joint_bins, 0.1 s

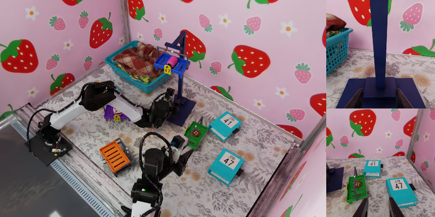R joints 28 24 20 -7 33 6, 252 -274 228, 98 -9 -17, -10 -100 0, 29. L joints -43 145 91 42 -54 -9, 531 4 72, 97 21 -13, 21 -98 -2, 45. Camera -173 -534 1025, 49 43 -76, 65 -76 -1

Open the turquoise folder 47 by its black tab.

128 128 128 128 128 128 80 128 128 128 128 128 128 120
